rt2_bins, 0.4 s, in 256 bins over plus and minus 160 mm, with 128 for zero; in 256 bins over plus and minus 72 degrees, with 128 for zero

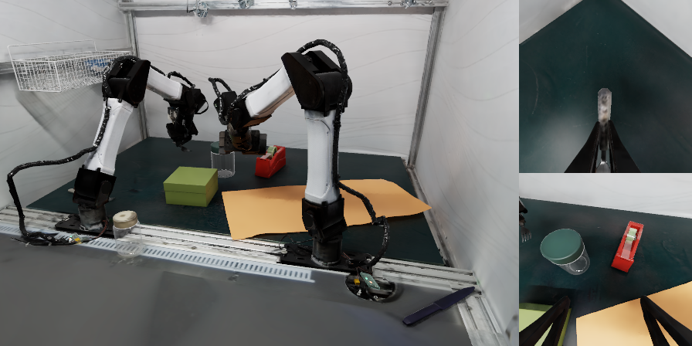R 326 -17 131, 78 14 -61, 18 -98 0, 94. L 509 299 72, 41 42 -81, 72 -69 1, 14. Camera -679 -314 495, 89 22 -39, 24 -97 0

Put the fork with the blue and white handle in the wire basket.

0 128 128 128 128 128 128 0 109 140 184 129 131 126 255
